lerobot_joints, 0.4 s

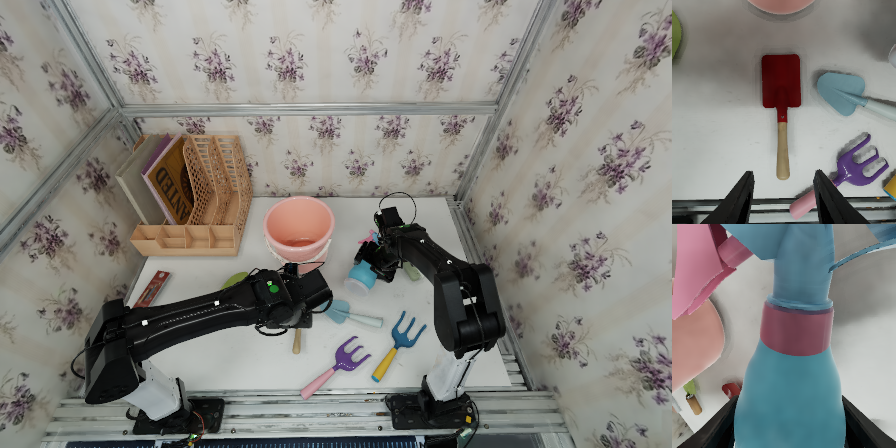R joints 13 102 72 -43 -17 43, 360 -168 94, 21 35 -91, -41 -82 -40, 72. L joints -62 94 77 -63 -17 -61, 194 34 145, 33 -1 -94, 0 -100 1, 47. Camera -128 -61 875, 65 -2 -76, -2 -100 1
{"right_j1.pos": 12.7, "right_j2.pos": 102.1, "right_j3.pos": 71.7, "right_j4.pos": -43.5, "right_j5.pos": -17.0, "right_j6.pos": 42.6, "right_grip.pos": 80, "left_j1.pos": -62.5, "left_j2.pos": 94.1, "left_j3.pos": 76.8, "left_j4.pos": -63.0, "left_j5.pos": -16.5, "left_j6.pos": -61.3, "left_grip.pos": 53}

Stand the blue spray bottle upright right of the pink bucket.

{"right_j1.pos": 13.7, "right_j2.pos": 92.1, "right_j3.pos": 56.7, "right_j4.pos": -16.2, "right_j5.pos": -7.8, "right_j6.pos": 36.5, "right_grip.pos": 34, "left_j1.pos": -62.5, "left_j2.pos": 94.1, "left_j3.pos": 76.8, "left_j4.pos": -63.0, "left_j5.pos": -16.5, "left_j6.pos": -61.3, "left_grip.pos": 53}
